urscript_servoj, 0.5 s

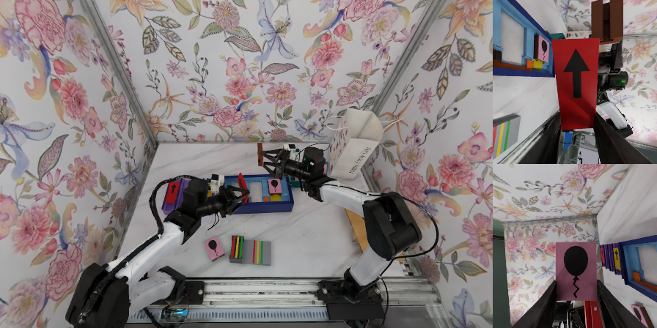R joints 24 98 58 35 -39 90, 404 -14 263, 46 88 -7, -9 -3 -100, 53. L joints -27 63 34 10 36 -78, 259 63 232, 42 -87 -26, 11 -24 96, 43. Camera -135 57 881, 64 0 -77, -1 -100 0
servoj([0.4124, 1.7093, 1.0138, 0.6060, -0.6743, 1.5787]) # right
rq_move(110) # right
servoj([-0.4681, 1.0928, 0.5900, 0.1746, 0.6273, -1.3665]) # left
rq_move(137) # left

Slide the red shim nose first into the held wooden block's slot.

servoj([0.4077, 1.7118, 1.0160, 0.6576, -0.6907, 1.5947]) # right
rq_move(145) # right
servoj([-0.5456, 1.3470, 0.7097, 0.5925, 0.7057, -1.5967]) # left
rq_move(174) # left
